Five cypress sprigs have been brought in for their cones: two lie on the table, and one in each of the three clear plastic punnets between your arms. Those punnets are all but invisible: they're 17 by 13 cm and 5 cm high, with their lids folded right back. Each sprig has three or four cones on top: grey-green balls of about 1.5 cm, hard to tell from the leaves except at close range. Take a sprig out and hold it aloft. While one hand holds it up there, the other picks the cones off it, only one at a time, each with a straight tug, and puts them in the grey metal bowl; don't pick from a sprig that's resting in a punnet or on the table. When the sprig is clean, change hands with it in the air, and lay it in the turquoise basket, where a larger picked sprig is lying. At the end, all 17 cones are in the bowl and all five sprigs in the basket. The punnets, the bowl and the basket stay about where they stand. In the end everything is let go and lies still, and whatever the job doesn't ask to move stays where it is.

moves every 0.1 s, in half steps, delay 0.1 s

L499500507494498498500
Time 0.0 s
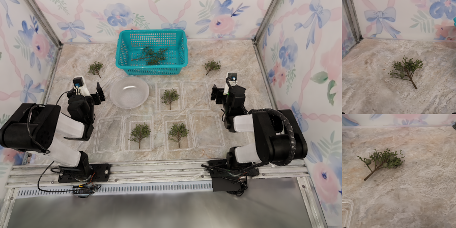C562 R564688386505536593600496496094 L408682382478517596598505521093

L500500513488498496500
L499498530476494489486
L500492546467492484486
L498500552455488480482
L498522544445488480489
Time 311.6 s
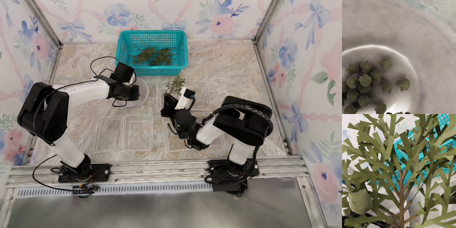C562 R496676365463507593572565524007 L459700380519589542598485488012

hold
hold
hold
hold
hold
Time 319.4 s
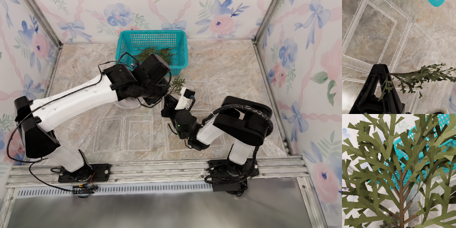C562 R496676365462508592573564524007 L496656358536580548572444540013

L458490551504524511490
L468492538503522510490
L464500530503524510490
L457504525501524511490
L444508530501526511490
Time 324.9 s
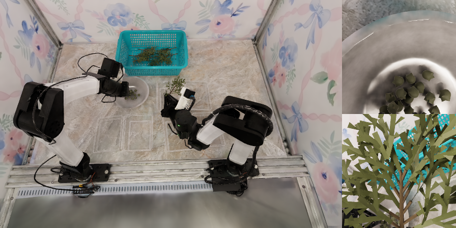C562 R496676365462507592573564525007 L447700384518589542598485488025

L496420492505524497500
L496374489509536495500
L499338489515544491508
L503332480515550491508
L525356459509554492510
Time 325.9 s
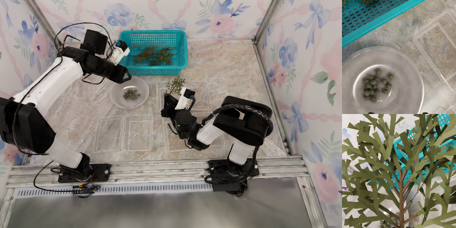C562 R496676365462507592573564525007 L459663379545582535579482441044

L578450449505536494500
L550462465504524495500
L552462469505524494506
L559464470504524495506
L573460468505528494500
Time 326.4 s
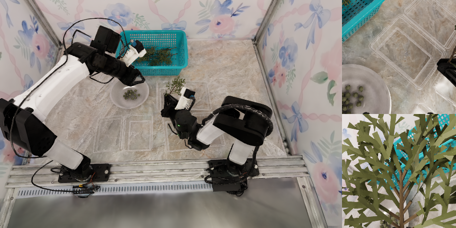C562 R496676365462507592573564525007 L473655371554580528564482426052

L557468473502522494500
L557476476502522494505
L563480475501524496505
L566480481504524495500
L572502486504520495500
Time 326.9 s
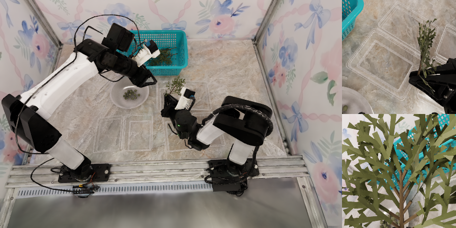C562 R496676365462507592573564525007 L486651367559578521552483416058

L567522499502514497500
L549522508502508497500
L544528519
L537524524504500495500
L531520522505498494500
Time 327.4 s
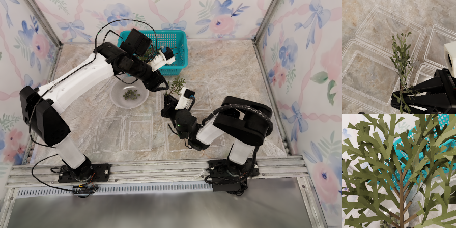C562 R496676365462507592573564525007 L497657365561578515544483412058

L529524518
L523526516
L520524516
L516522515
L513520513
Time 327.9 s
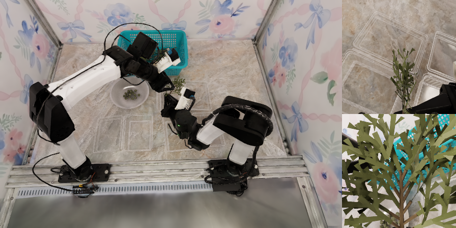C562 R496676365462507592573564525007 L502661368562577515543483411058

L511518511
L511518509
L511518509
L509518507
L507518508
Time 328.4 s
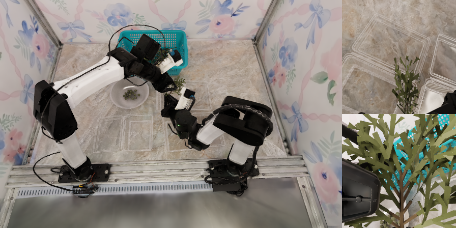C562 R496676365462507592573564525007 L504663369563576516543483411058

L504514508
L501512506
L500508503
L500508503
L500508503
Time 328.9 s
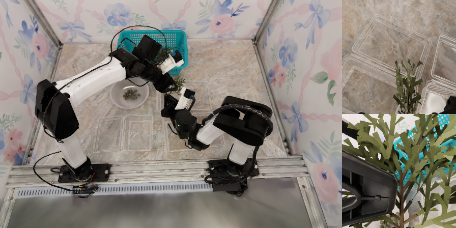C562 R496676365462507592573564525007 L505664370563576516543483411058

L500508503
L499508502
L499506502
hold
hold
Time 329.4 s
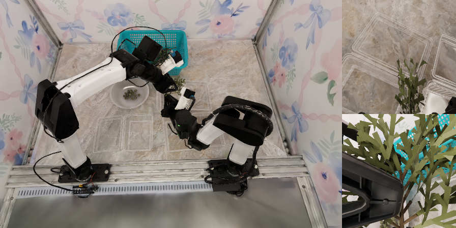C562 R496676365462507592573564525007 L505665370562576517544483412058

hold
hold
L500500500500500500460
L500500500500500500460
L500498500500500500461
L496500505502498501481
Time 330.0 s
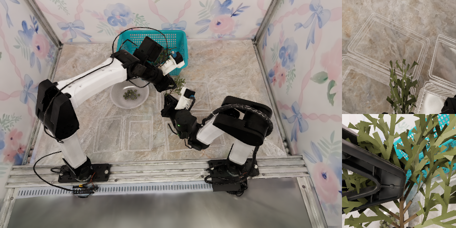C562 R496676365463507592573564524007 L506665369563576515543482412018

L495500506503500502484
L495500506503500502485
L496500505503502502485
R500500500498500499539 L496500505
R500500500498500499540 L496500505
R500500500498500499527 L498498503
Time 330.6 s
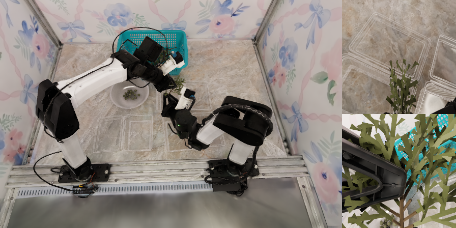C562 R496676365463507592573564524043 L505666370562577517544484412016

L502492497
L505490494
L505490494
R500496500 L507488495
R505492484499498502506 L505490497
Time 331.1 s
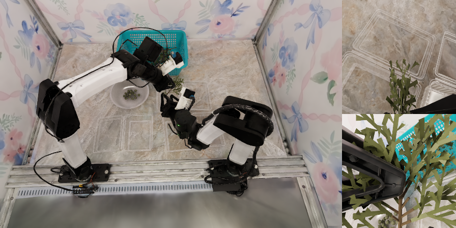C562 R496676365463508592574563524045 L505667370561578517544485412016

R512490469497494500506 L505490497
R538482461494498498513 L504494495
R565482462489504494510 L504496495
R563494475489508491506 L502496497
R565510505489516489500 L495492509503500502490
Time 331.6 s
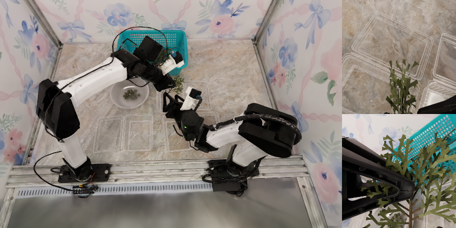C562 R503665360462505592569568525059 L505666370562577516543484411016

R565530531488522483500 L487486523506500505490
R564536538488524483500 L487486526508502506490
R549524528492518491500 L471486546513502513490
R527516514494510495500 L460488560516504518490
R518512509495506496500 L452486571520506523490
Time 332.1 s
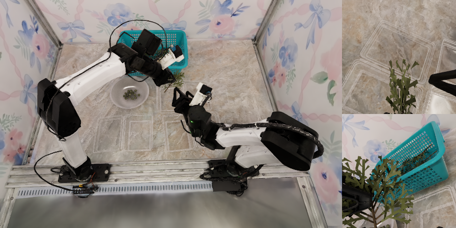C562 R512667365472511595575564515060 L504660374562576519543487410016

R517508508497506498500 L445486576525506527490
R515504510498506499500 L444492575525506530490
R513504510498506499500 L442498574524506531490
R509504507 L456510549516506528490
R509500507 L454516553517506526490
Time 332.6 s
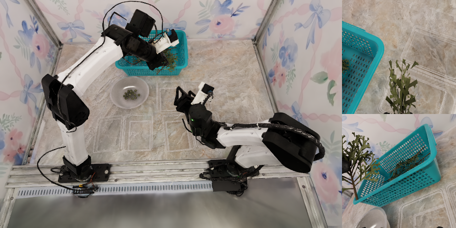C562 R514668366475512596577563512060 L497653390555578530541506409016

R513498510499506502500 L450520557521504529490
R514496511499506502500 L448514573525504527490
R511496511499506502500 L442516584529502528490
R511496511500506500500 L441520588532502527490
R511496511 L447522581532502527490
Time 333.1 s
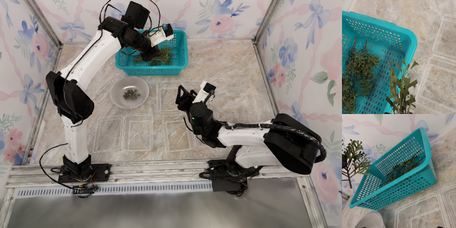C562 R516668368478513597577563509060 L489653401547579539538522410016

R510498510500506500500 L451518589536504526490
R508496509 L453514595539504525490
R505496509 L454512594538502522490
R508496509499504502500 L452510597538502522490
R508496509500504503500 L452508600540502524490
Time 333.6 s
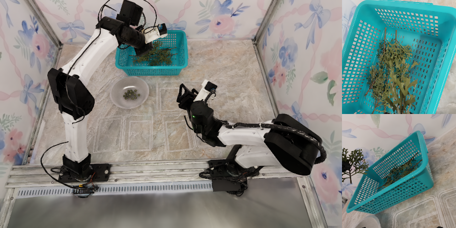C562 R518667369480513597577563507060 L480656415538577552532542415016

R507496508 L454510594538502522490
R507498508502504501500 L454514598537500524490
R505496509 L454514598539500525490
R505496509500504503500 L454514594537500524490
R507496511 L458528589533502529490
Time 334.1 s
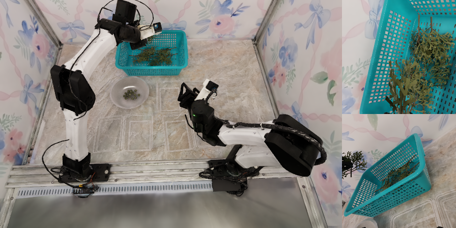C562 R519667370482513598577563506060 L472659430531570565524560424016

R505496509 L459542585531502532490
R507496508500504500500 L465550577525502533490
R502496507 L472566562518502535490
R502496507 L476574550511502534490
R503498505 L482564539508500532490
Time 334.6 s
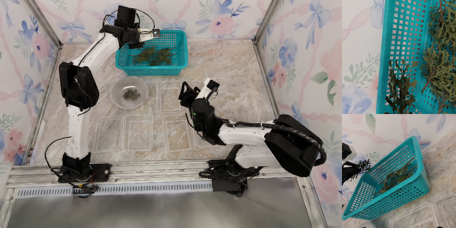C562 R520666371484513598577563504060 L467669442522567571510571430016

R505500507 L485558532506500528490
R503500505 L487548526506500525490
R503498505 L490540523506498522490
R502498504 L491530521505498519490
R502498504 L492528519505498517490
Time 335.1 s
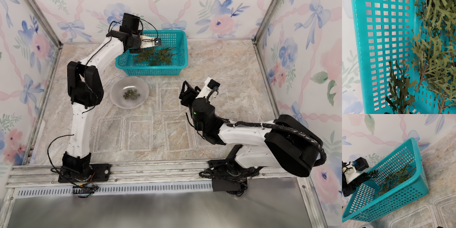C562 R521666372485513598578563504060 L465680445514570570499571430016

R500498503500502500500 L495526513503498515490
L497528510502498514490
R500498503 L498530509502498514490
R502498504 L498530509501498511490
R502500504 L497530508501498511490
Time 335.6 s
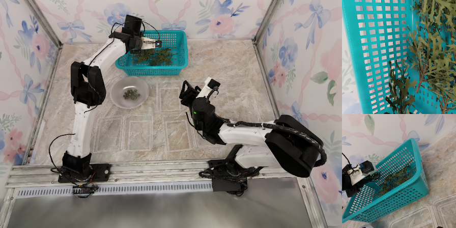C562 R521666372485513598577563504060 L464683446510570571495571430016

R505500504 L495530509501498511490
R505502504 L495524509501498511490
R503502502 L497518508501498508490
L498514506502498507490
L496512505502498507490
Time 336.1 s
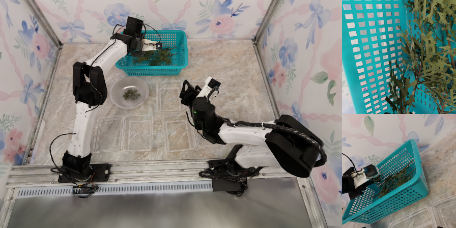C562 R521665372486513598577563503060 L464686447509571570493571430016

L498512503502498507490
L498512503501498506490
L498512503
L498512503
L498508503
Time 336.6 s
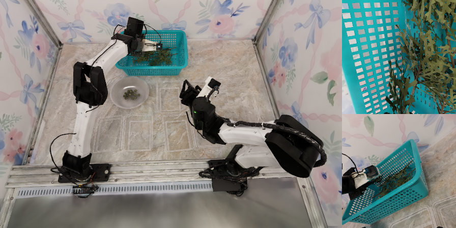C562 R522665372486513598577563503060 L464687447507571570492571430016

hold
hold
hold
hold
hold
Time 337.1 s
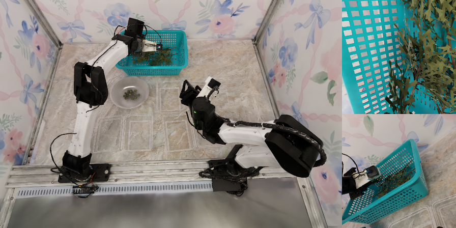C562 R522666372486513598578563503060 L464687447506570571491571430016

hold
L501494506500500500527
L501490511500500500527
L501476496500500500522
L495470473
L490442441
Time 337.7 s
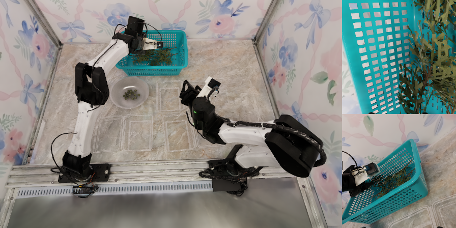C562 R522666372486513598578563503060 L464686449507569572492572431042

L487394419
L484342406
L489350433511500496500
L484364426508498496500
L474424419
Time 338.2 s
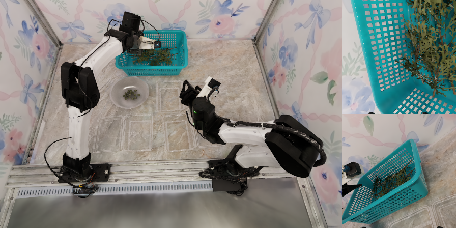C562 R522666372486513598578563503060 L463670437507569572490572432042

L467468403492498501500
L468478404492498501500
L476466427
L482458442504498495500
L485460450504498495500
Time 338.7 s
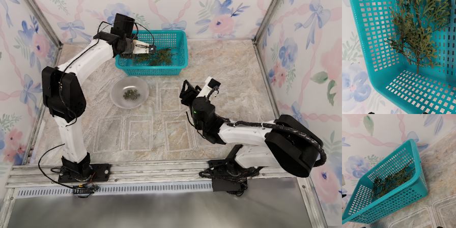C562 R522666372486513598578563503060 L458666423506572569489569429042

L486464456504496495500
L488464460504496495500
L490466464504496495500
L490468467504498495500
L491468470504498495500
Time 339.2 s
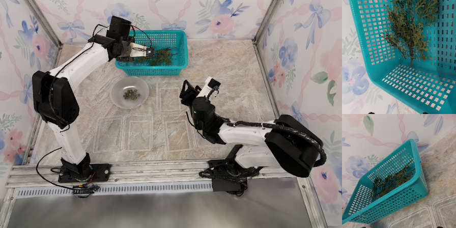C562 R522666372486513598578563503060 L456664417506572569489569429042

L489470469504498495500
L489470469504498495500
L491472473505498497500
L495472481505498497500
L495474486504498495500
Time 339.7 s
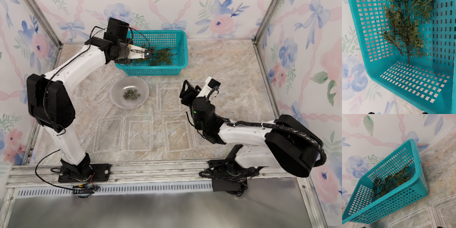C562 R522666372486513598578563503060 L455663413506572569489570429042

L495476486504498495500
L495476486504498495500
L495476486504498495500
L496478489
L498484493
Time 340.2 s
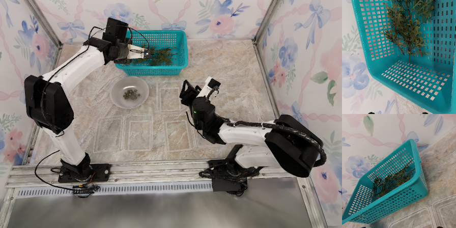C562 R522666372486513598578563503060 L455661412506571571490571430042

L498498496
L500506497
L501508498
L500506500
L500506500
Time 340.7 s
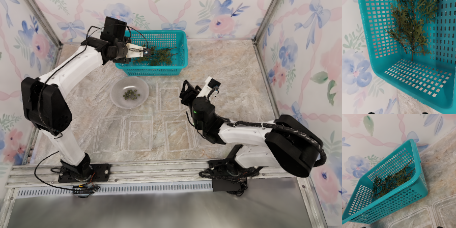C562 R522666372486513598578563503060 L454659412507570572492572431042

L501504498
L500504500
L500504500
L500504500
L500504500
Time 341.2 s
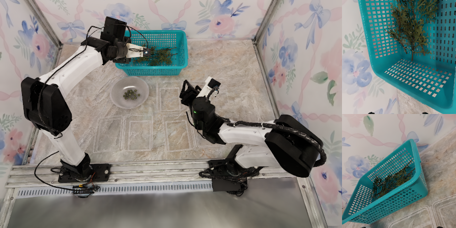C562 R522666372486513598578563503060 L454659412507570572492572431042

L500504500
L501504498
L500504500
hold
hold
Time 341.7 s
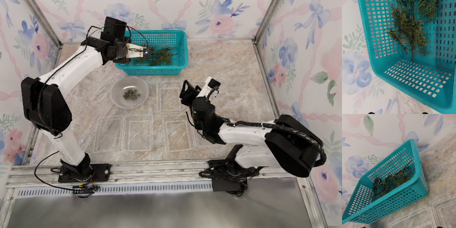C562 R522666372486513598578563503060 L454659412507570571491572431042

hold
hold
hold
hold
hold
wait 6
done
